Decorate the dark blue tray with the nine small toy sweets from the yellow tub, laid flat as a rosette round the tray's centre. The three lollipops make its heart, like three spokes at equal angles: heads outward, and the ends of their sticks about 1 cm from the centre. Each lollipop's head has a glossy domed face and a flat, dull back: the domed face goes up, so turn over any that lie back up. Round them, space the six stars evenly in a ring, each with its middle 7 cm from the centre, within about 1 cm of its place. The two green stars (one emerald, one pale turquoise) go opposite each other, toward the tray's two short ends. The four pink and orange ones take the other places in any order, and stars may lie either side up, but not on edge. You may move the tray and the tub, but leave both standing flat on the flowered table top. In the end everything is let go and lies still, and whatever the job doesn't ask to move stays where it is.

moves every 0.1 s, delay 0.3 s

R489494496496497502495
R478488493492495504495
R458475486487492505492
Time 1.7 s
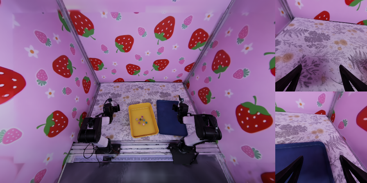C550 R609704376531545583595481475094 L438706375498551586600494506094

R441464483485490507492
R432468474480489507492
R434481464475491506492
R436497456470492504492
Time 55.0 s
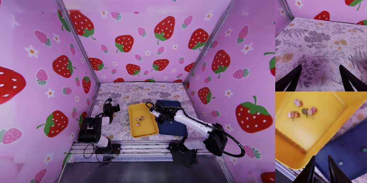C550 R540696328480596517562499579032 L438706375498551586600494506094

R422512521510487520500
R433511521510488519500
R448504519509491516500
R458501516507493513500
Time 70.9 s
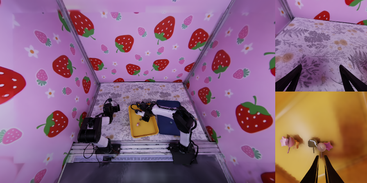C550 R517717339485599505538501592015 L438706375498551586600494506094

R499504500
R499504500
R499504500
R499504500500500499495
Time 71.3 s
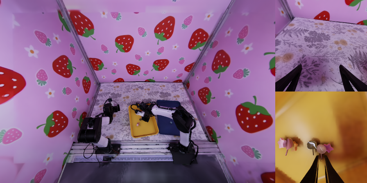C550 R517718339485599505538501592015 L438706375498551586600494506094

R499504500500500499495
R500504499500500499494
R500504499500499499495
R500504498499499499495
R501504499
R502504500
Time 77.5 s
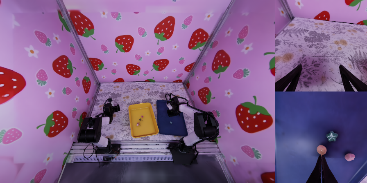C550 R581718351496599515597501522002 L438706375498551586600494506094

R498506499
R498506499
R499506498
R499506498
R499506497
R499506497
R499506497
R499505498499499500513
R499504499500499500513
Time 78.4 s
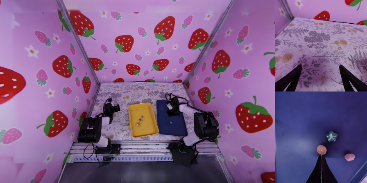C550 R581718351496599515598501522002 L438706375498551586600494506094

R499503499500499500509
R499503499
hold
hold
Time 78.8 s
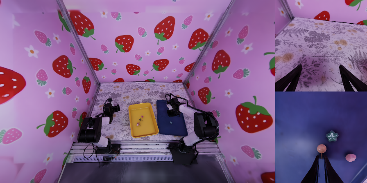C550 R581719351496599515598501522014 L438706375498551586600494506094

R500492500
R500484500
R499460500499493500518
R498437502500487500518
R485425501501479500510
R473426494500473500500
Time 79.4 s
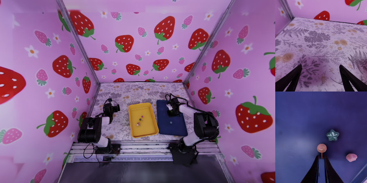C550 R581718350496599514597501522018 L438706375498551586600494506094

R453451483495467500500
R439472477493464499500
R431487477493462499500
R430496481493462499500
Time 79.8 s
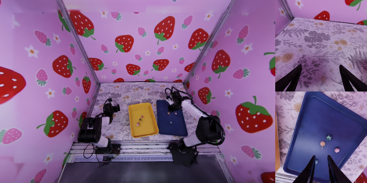C550 R577697355494598519592498540031 L438706375498551586600494506094

R431498486495463499500
R430497489496463499500
R430499490497463500500
R430502490498464500500
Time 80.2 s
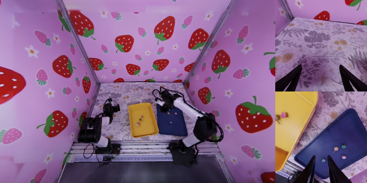C550 R555693350491599511569499572031 L438706375498551586600494506094

R434512489497466500500
R436520489497467499500
R450527491497472500500
R461531493498476500500
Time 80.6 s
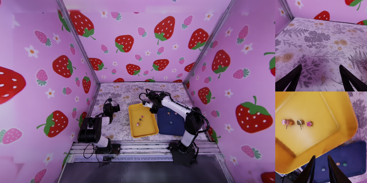C550 R532695348489599506537499593031 L438706375498551586600494506094

R477526496499484501500
R483520500500490503500
R487513500500494503500
R491511498500496503500
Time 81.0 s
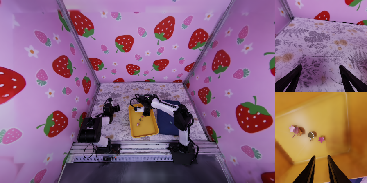C550 R518706345492600500511501599031 L438706375498551586600494506094

R494509496498497502500
R496507494498498501500
R496503495498498501500
R497503494497498501500
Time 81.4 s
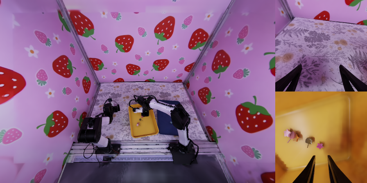C550 R515709347490599502506499600031 L438706375498551586600494506094

R497503493497498500500
R497503493497498500500
R498503494497498500500
R499502495
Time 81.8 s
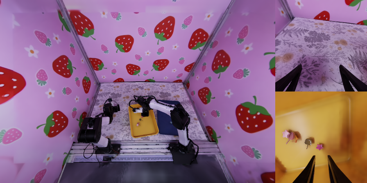C550 R515710347489599502506499600031 L438706375498551586600494506094

R500500497
R501499498
hold
hold
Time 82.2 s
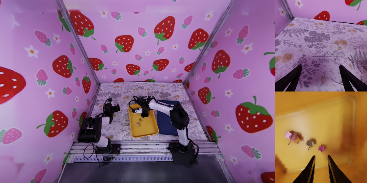C550 R514711346489599500505501600031 L438706375498551586600494506094

hold
hold
hold
R499499502
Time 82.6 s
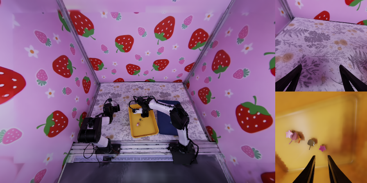C550 R514711345489599499504502600031 L438706375498551586600494506094

R498508502
R498516502
R497522502
R497524501
R497520501
R496515502
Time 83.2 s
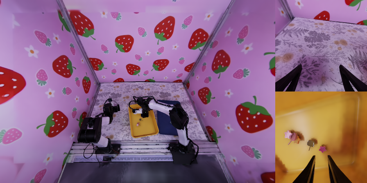C550 R514713345490599498504502600031 L438706375498551586600494506094

R496509502
R497506502
R499505501501500501495
R500505500501501500495
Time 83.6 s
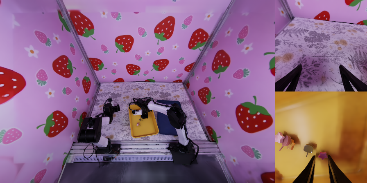C550 R514718345490599498504502600031 L438706375498551586600494506094

R500505500501501500492
R500505500501501500492
R500504500501501500492
R501504499500500500492
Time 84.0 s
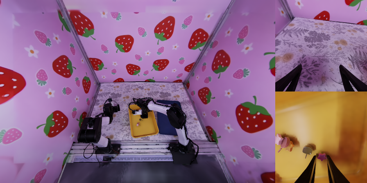C550 R513718345489599499504502600026 L438706375498551586600494506094

R501504498500500500492
R502504498500500500495
R502504498499501499506
R502504498
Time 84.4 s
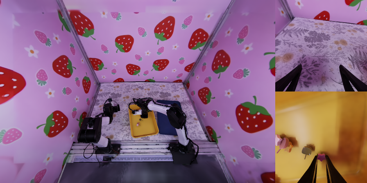C550 R513718346489599500504501600021 L438706375498551586600494506094

R501503498
R501503498
R501503499
R501503499
R501503498
R501503498
R501503499
R501503499
R501503499
R501503499
R501503499
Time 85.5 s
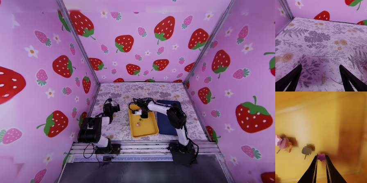C550 R513718346489599500504501600021 L438706375498551586600494506094

R501503499
R501494499500500500507
R501485499
R501461499
R501437499
R502416501501502501500
R506404502502506502500
R534423495502510501500
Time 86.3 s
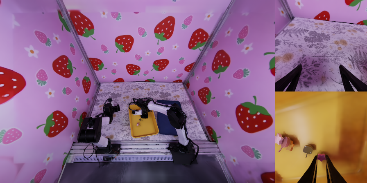C550 R513717345490600498504502600021 L438706375498551586600494506094

R560441490501513501500
R580460488501515500500
R584469495503517501500
R578475498505517503500
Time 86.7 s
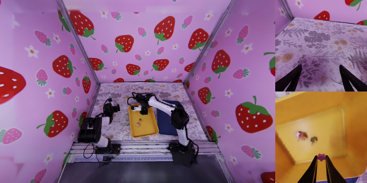C550 R514699345490599498509503600021 L438706375498551586600494506094

R573477498506516504500
R571477500507516504500
R570477501508516504500
R569480500508515504500
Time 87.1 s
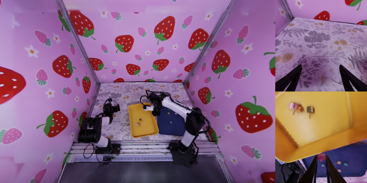C550 R541695340493600496528506596021 L438706375498551586600494506094

R570483498508514503500
R569490497508512503500
R568496497507511502500
R562511498507510501500
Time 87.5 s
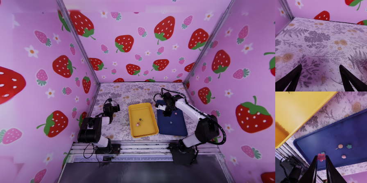C550 R565694339492600498549505587021 L438706375498551586600494506094

R556522500508508501500
R540529503509507500500
R528529509511506500500
R516524515512503499500
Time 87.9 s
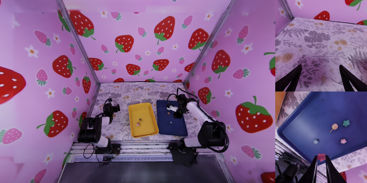C550 R588699336491600498565507576021 L438706375498551586600494506094

R511521517511501499500
R508514518510500499500
R507508518510500499500
R506502516509499499500
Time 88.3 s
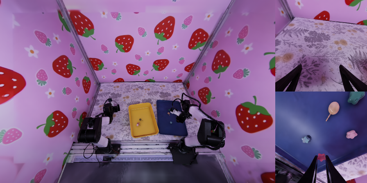C550 R596713333491600499571507570021 L438706375498551586600494506094

R505499514509499500500
R505495512508499500500
R505493511507499500500
R504493510506499499500
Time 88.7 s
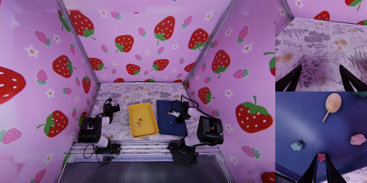C550 R596719334491600501571505570021 L438706375498551586600494506094

R504493510506499499500
R504493510506499499500
R504493510506499499500
R504493509506499499500
R504493509506500499500
R503493507504500499500
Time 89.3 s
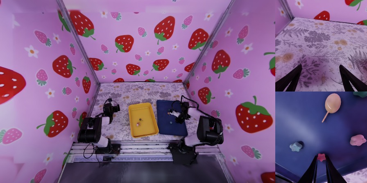C550 R596719334491600502571506570021 L438706375498551586600494506094

R501494501
R500496498
R500497498
R500497498
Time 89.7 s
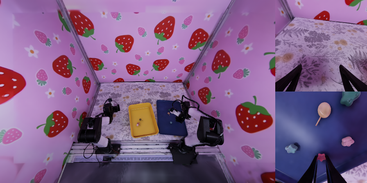C550 R597718338492599508571500571021 L438706375498551586600494506094

R500498498
R500498499
hold
R500498501
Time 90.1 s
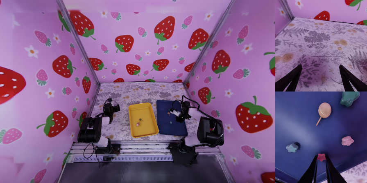C550 R597718337492599508571501571021 L438706375498551586600494506094

hold
hold
hold
hold
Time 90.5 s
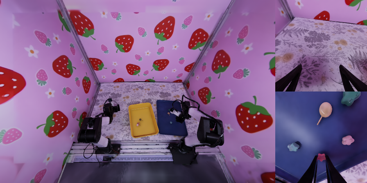C550 R597718337491599507571501571021 L438706375498551586600494506094

R500505500
R501509499
R500509499
R500509499
R500509497
R500509496
R500509495
R500509495
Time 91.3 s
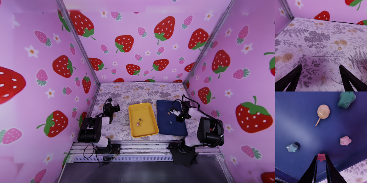C550 R598717338492599509571500571021 L438706375498551586600494506094

R500508496498500501514
R500505498499500501511
R500503499500500500506
hold
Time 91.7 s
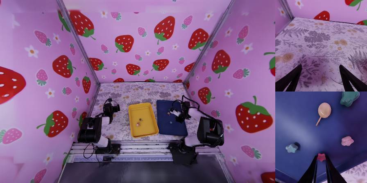C550 R597719337492599508571500571023 L438706375498551586600494506094

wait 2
R499491499
R499481499
R498455499500500501495
R497429500500500501495
R480419499502500501492
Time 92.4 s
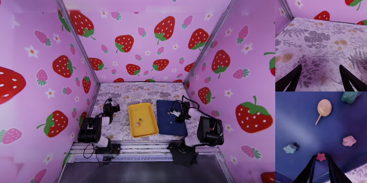C550 R598719337492599507571501570032 L438706375498551586600494506094

R461425489499501501492
R437455473495501502492
R428476468493504502493
R427489470494508501500
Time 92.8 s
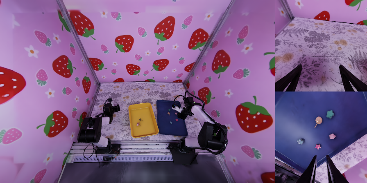C550 R596701341492599514570496571023 L438706375498551586600494506094

R429493476497511500500
R430493481499513499500
R429493486501513500500
R427492492503514500500
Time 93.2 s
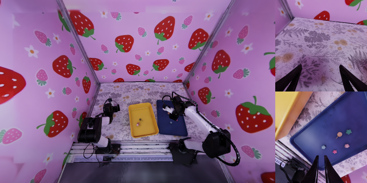C550 R570694333488599508564501577015 L438706375498551586600494506094

R424491496505514501500
R422493498505513502500
R421496499506512503500
R423507500505511503500
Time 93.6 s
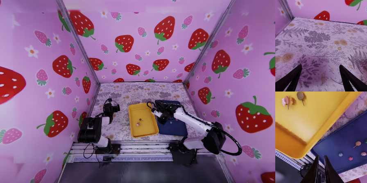C550 R546694324490599505565503576015 L438706375498551586600494506094

R424515501506510503500
R440523505505509503500
R454525508506508503500
R472520511506507504500
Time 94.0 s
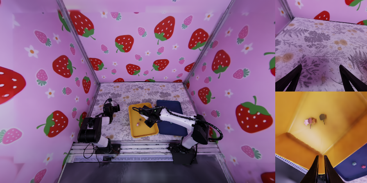C550 R524697320491599506568502573015 L439706375498551586600494506094

R479515513506505504500
R485509511505503504500
R490508508504502502500
R495505506504502501500
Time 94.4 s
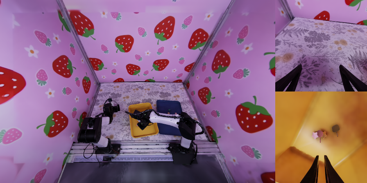C550 R509708320491599507572501570015 L439706375498551586600494506094

R496502505503502500500
R497500505503502500500
R497499505503501500500
R497499505503501499500
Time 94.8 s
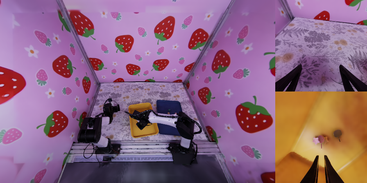C550 R508711321489599508573502569015 L439706375498551586600494506094

R498499504503501499500
R498499504
R497497503
R496496502
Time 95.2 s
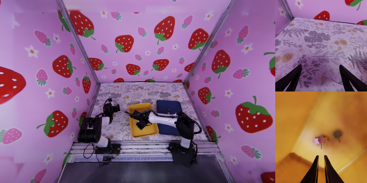C550 R507711321489599509573502568015 L439706375498551586600494506094

R496496501
R497497501
R499498500
R500499500
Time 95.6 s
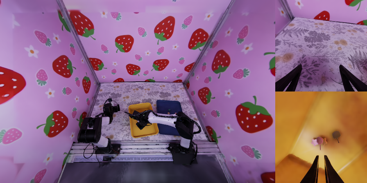C550 R507711322490599511573500568015 L439706375498551586600494506094

hold
R499505502
R499511503500498500500
R499512503
R500511502
R502508501
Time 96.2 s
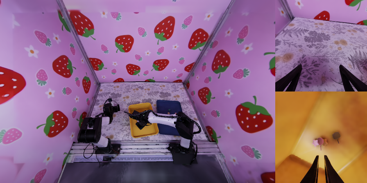C550 R507711322490599511573500568015 L439706375498551586600494506094

R504507500
R504510500
R505513500
R506516500
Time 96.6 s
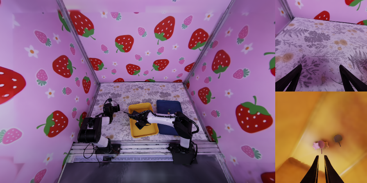C550 R505713323489599512573500568015 L439706375498551586600494506094

R506517500
R506516500
R505515500
R506514499
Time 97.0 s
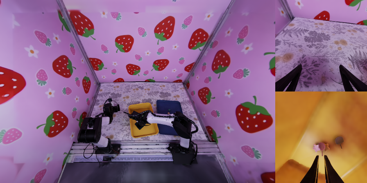C550 R505714323488599512573500568015 L439706375498551586600494506094

R506512499
R507510499
R507509499
R507508498499499498495
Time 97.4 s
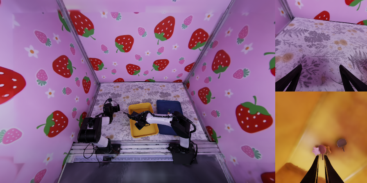C550 R504717323488599512573500568015 L439706375498551586600494506094

R508508498499499498495
R508508498498499498494
R507507498499499498495
R503503500499499499495
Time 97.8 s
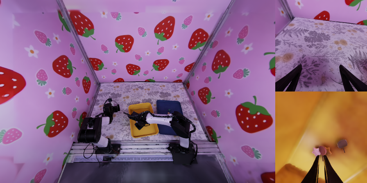C550 R504717323488599512573500569012 L439706375498551586600494506094

R504503501
R505503501
R505503501
R504503501
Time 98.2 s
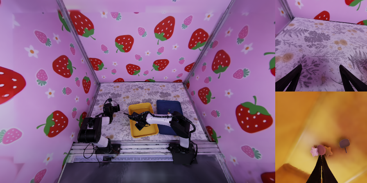C550 R504718323488599511572501570002 L439706375498551586600494506094

R504503501
R504503500
R503503501
R504503501
R504503501
R504503501
R504503501
R504503501
R504503501
R504503501
R504503501
R504503501
R504503501
R506499501
R509496500
R530494495500489499500
R552492490500478499500
R548495489500466498500
R526498491500458499500
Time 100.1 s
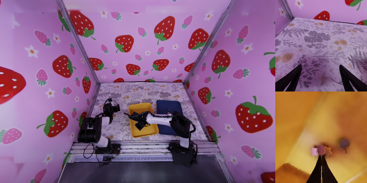C550 R505718323487599511571501571002 L439706375498551586600494506094

R501500493499462501500
R495501493499469502500
R496501493498480502500
R496501493498488501500
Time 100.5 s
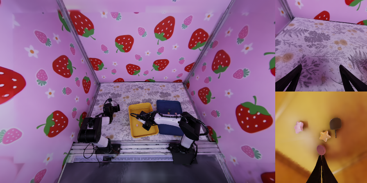C550 R519718322487599509550499587002 L439706375498551586600494506094

R497501493498493501500
R497501493498496501500
R497500493498498501500
R497501493497498501500
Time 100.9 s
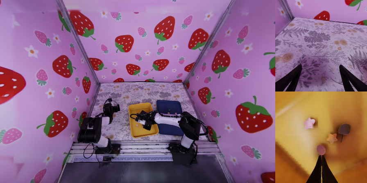C550 R519718322486599507532498595002 L439706375498551586600494506094

R498501494497499501500
R498501495
R498500495
R498500495
